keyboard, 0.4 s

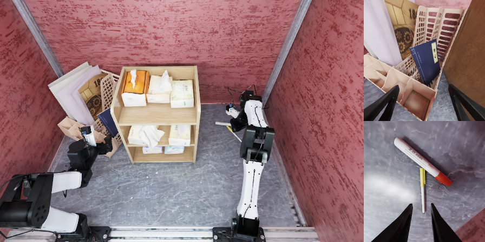R 294 849 645, -8 99 13, 87 1 49, 39. L -388 760 534, 3 26 97, 100 -9 -1, 93. Camera 905, 0 77 64, 100 0 0

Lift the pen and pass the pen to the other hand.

R> a2 f28 w2 x1 L> d1 r33 s41 i3 e4 j9
